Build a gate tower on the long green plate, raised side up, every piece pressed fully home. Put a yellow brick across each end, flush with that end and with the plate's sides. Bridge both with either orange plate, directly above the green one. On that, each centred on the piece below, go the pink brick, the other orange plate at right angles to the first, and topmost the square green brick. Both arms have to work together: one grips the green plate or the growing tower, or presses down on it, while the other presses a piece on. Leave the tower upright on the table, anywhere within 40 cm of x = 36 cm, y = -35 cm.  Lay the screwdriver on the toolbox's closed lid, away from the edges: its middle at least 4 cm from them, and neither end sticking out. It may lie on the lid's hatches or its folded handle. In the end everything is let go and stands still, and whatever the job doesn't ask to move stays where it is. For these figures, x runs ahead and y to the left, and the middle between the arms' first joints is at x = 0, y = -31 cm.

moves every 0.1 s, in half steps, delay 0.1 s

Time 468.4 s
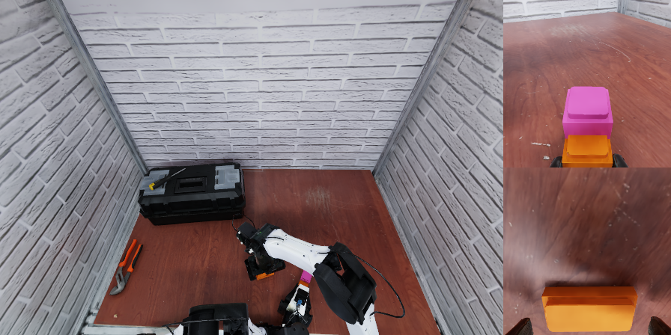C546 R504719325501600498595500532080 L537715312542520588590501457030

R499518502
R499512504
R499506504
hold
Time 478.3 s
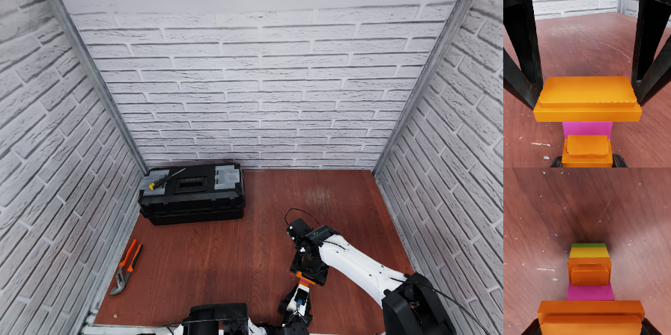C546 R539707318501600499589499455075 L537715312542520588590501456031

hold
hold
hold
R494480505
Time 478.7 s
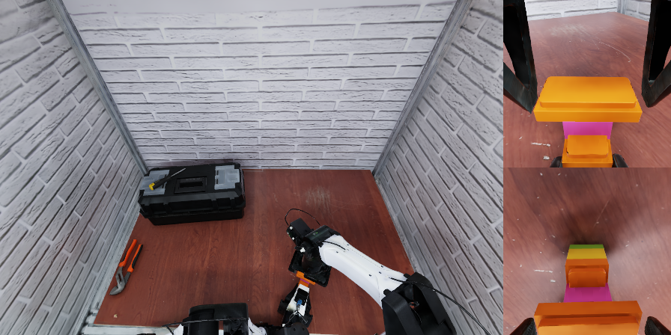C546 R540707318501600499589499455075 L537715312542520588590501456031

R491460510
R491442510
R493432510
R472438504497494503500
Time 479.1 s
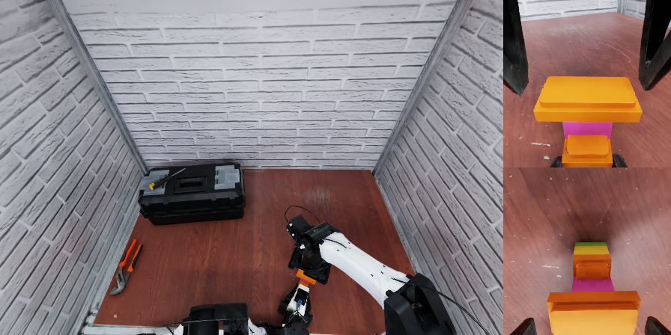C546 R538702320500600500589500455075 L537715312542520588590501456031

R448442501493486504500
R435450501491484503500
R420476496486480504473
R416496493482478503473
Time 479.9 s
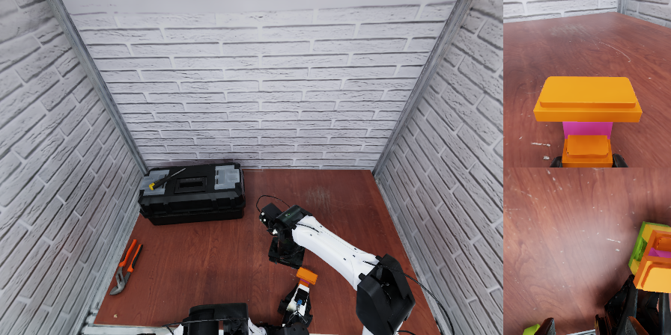C546 R519696323499600493595499470049 L537715312542520588590501457030

R408504493486476506500
R428506488486482504500
R436508470484480504500
R436506455482478503500
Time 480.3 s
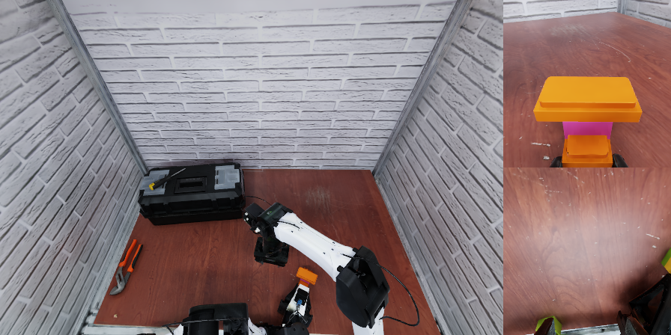C546 R508697324499599489598499480049 L537715312542520588590501457030

R422508449482472503500
R422512432482470503500
R435514419481472500500
R445510412481474500500
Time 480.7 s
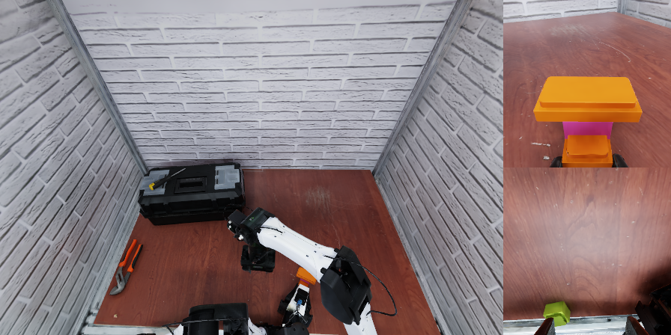C546 R498699317500599484600499493049 L537715312542520588590501457030

R462504438485484502500
R465506437485484502500
R465508431485482502500
R459514416484480499500
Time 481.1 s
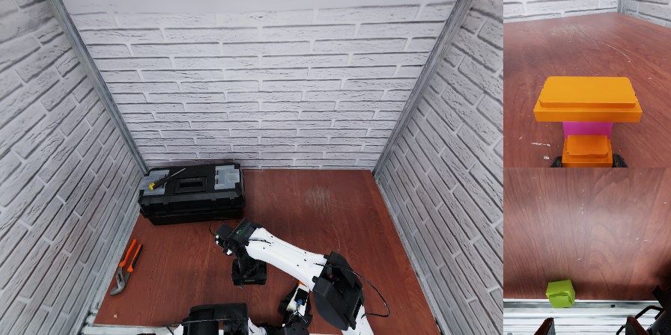C546 R492700308502598479600499503049 L537715312542520588590501457030

R465512429485482500500
R471520437486486498500
R477524451486490498500
R479528454488490498500
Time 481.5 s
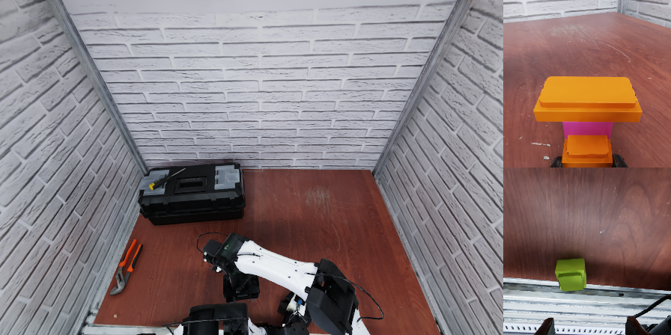C546 R487702298504597475599499513049 L537715312542520588590501457030

R478530456488490498500
R477528458490490499500
R482524463490492499500
R487522469492494500500
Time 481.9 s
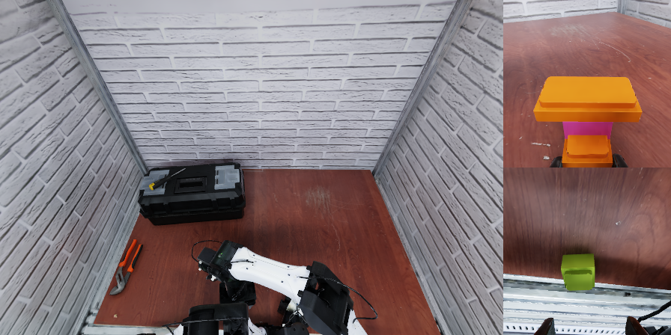C546 R484706293507596472598498518049 L537715312542520588590501457030

R491522476492496500500
R493524481492498500500
R494526486494498500500
R494528486494498500500
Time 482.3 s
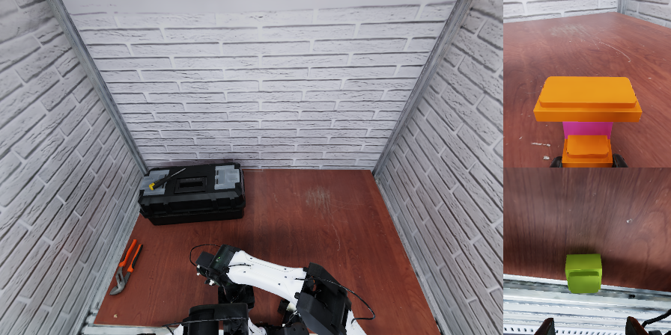C546 R484707292507596472598498518049 L537715312542520588590501457030

R494524486494498500500
R494518486494498500500
R494512486494498500500
R494510486494498500500
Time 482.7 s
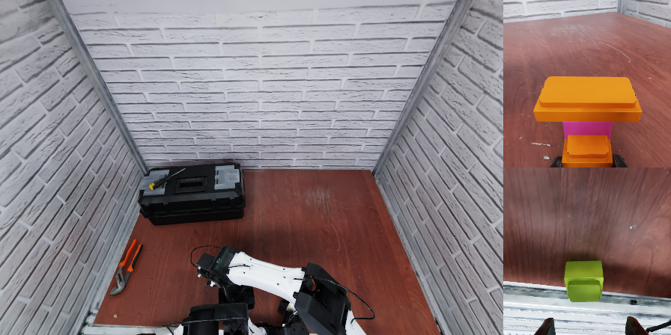C546 R484709292507596472598499519048 L537715312542520588590501457030

R496510484494498498500
R496510484492498498500
R498508487494498498500
R499504491
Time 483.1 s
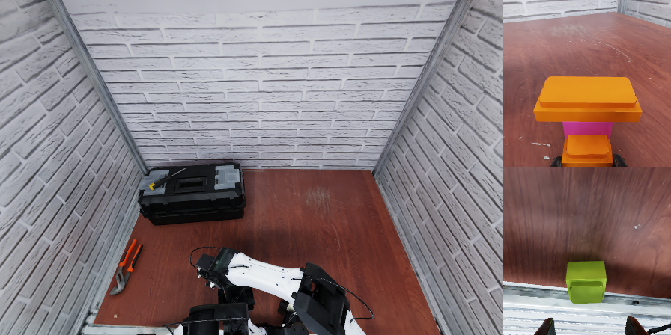C546 R483711290507595470598498519048 L537715312542520588590501457030

R499498496
R499496498
hold
hold
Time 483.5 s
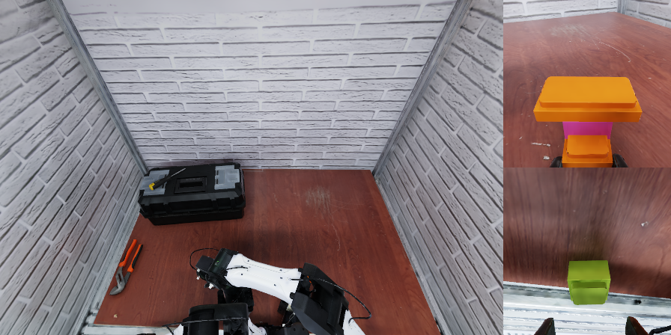C546 R483711290507595469598499519048 L537715312542520588590501457030

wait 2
R500510500
R500522500
R500530500
R500528500
R500528500
R498526501500498500500
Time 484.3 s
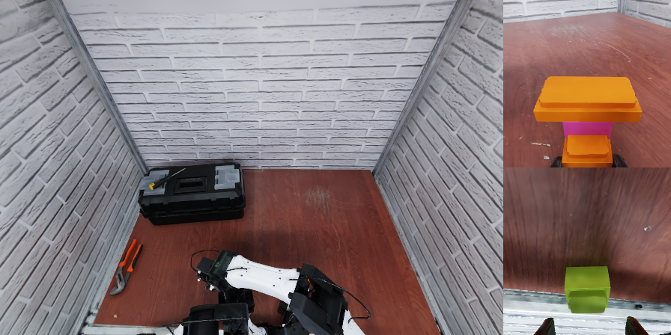C546 R484714289508595469598499520048 L537715312542520588590501457030

R498528499
R498528499
R498528499
R500524500
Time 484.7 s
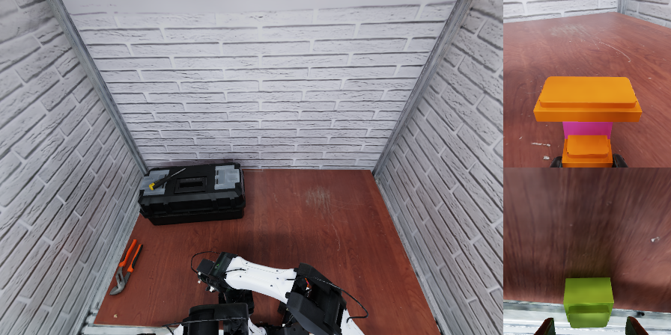C546 R484716289508595469598498520048 L537715312542520588590501457030

R498520501
R499516502
R500512500
R500512500
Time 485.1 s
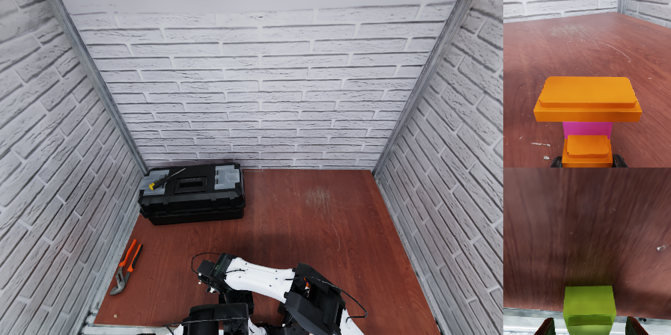C546 R483718289508595469598498520048 L537715312542520588590501457030

R500510500
R502510501
R502510501
R502508501
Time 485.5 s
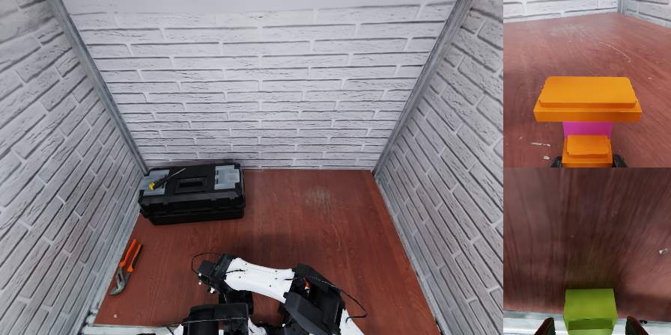C546 R483718289508595469598498520048 L537715312542520588590501457030

R500504500
hold
hold
hold
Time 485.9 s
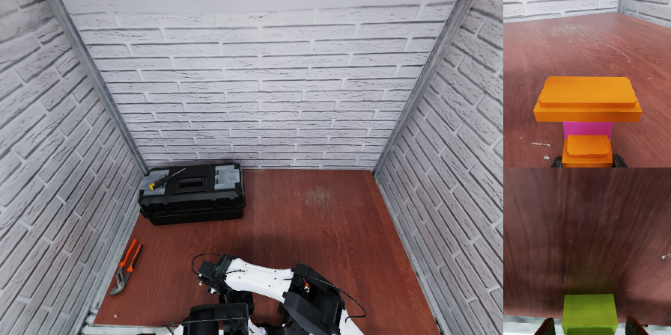C546 R483719289508595469598499520048 L537715312542520588590501457030

hold
R500498500500500500460
R500498500500500500460
R500498500500500500471
R500498500500500500471
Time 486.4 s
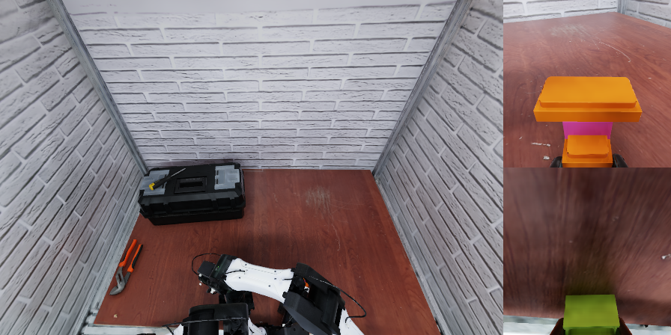C546 R483719289508595469598499520030 L537715312542520588590501457030

R500498500500500500471
R496480501
R491462503
R505434531499506502490
R522414557500514500490
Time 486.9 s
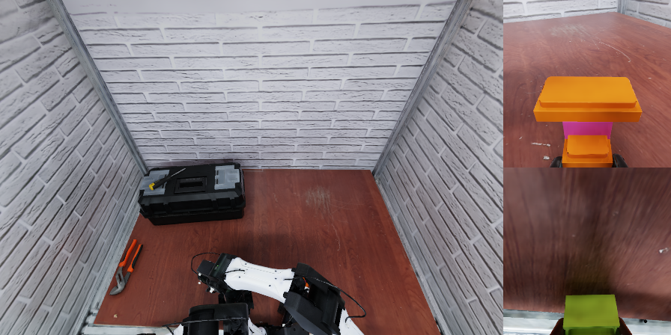C546 R483717290507595469598499521030 L537715312542520588590501457030

R544424574499520498490
R555434588501526498490
R555444586500526500490
R537452555501516502490
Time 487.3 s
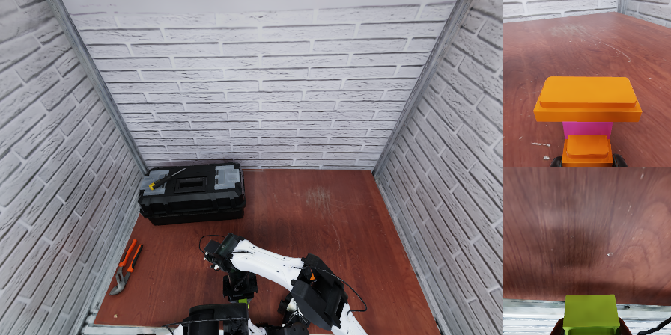C546 R487710300506594467599497510030 L537715312542520588590501457030

R532448554505514506490
R538448562505516504490
R545444572507522504490
R536448561506518506490
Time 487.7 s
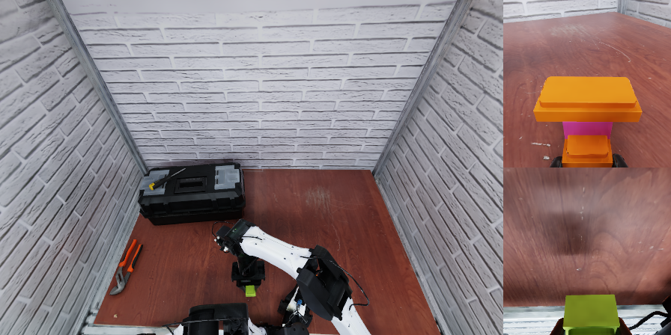C546 R493707310503594466600497500030 L537715312542520588590501457030

R549450551505520504490
R560446542505520504490
R573440543507524504490
R558448530505520504490
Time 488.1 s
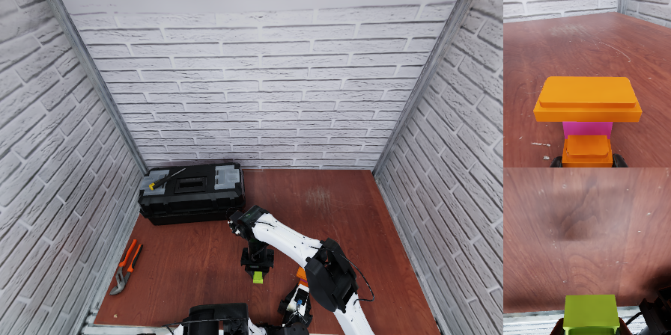C546 R501703318498594466599498489030 L537715312542520588590501457030

R568454519503520503490
R574460504504520501490
R587460497504522501490
R561458506507518504490
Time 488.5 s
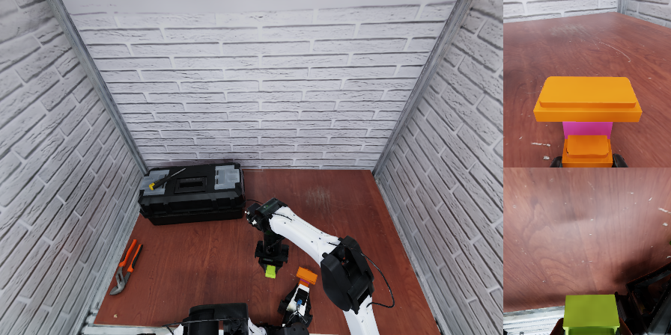C546 R512700319497593465598495478031 L537715312542520588590501457030

R562460509511520505490
R568466502509520505490
R584468492506522502490
R563468500507518504490
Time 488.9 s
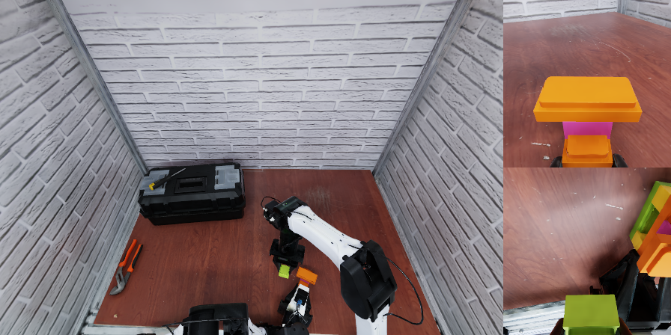C546 R522697318493594466595496470031 L537715312542520588590501457030

R556478502509516505490
R549492498508514502490
R549498496508512502490
R545496503510512503490
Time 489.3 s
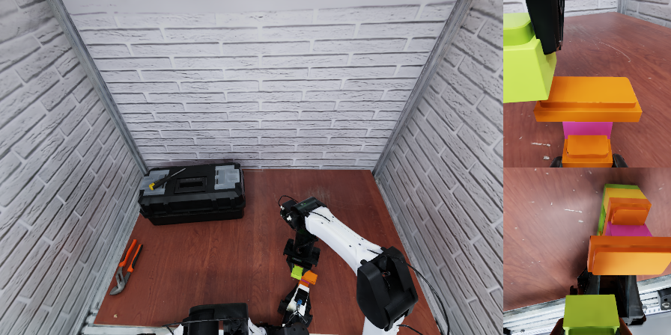C546 R531696317490594466592496462031 L537715312542520588590501457030

R538492507511510504490
R529492507510508503490
R521490506510506503490
R516494509510504503490
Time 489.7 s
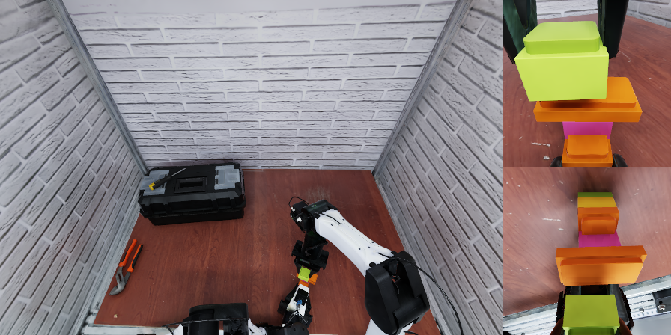C546 R536697316488594467590496457031 L537715312542520588590501457030

R514498510510504503490
R513500512510502503490
R515502513508502502490
R513500512508502502490
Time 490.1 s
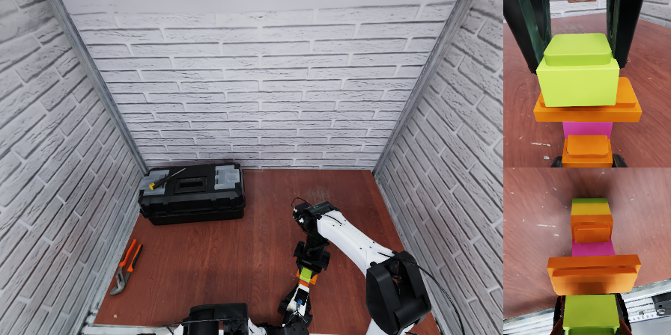C546 R537699316487594468590497456031 L537715312542520588590501457030

R511496512508502502490
R508494509508502502490
R508492509506502502490
R508492507506502500490
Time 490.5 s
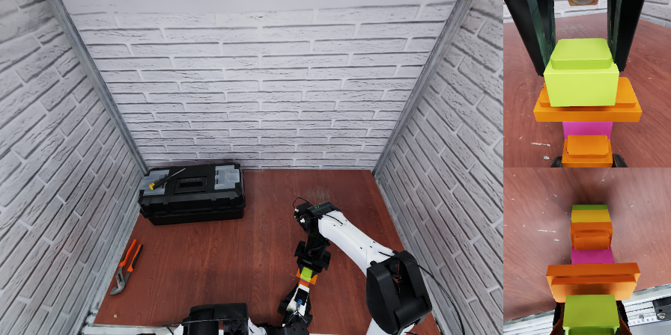C546 R538700317487594468590498456031 L537715312542520588590501457030

R508490507506502500490
R506490506506502500490
R505492504
R503494503
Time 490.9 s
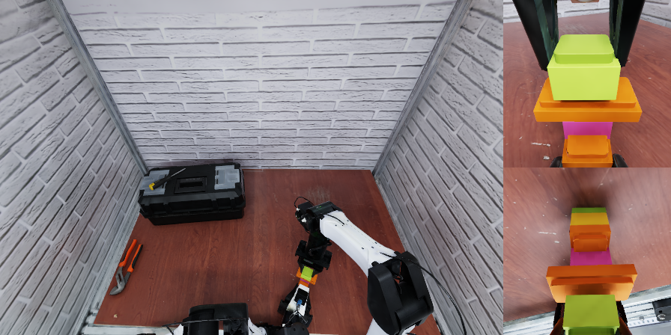C546 R539699318486595470590499456031 L537715312542520588590501457030

hold
hold
hold
R500506500
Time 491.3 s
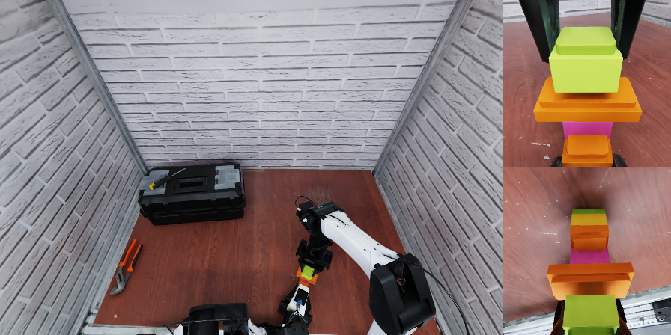C546 R539699318487595471590499456031 L537715312542520588590501457030

R502512501
R502516501
R501516502
R501514502
R501512502
